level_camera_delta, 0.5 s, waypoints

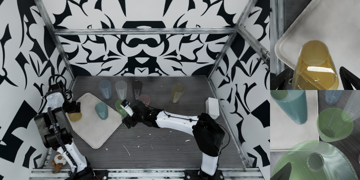R -39 789 430, -55 72 42, 61 1 79, 81. L -404 815 478, -3 98 21, 99 0 14, 89. Camera 894, 0 78 63, 100 0 0

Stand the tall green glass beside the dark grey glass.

R508437509502500502476 L501435495501500500501
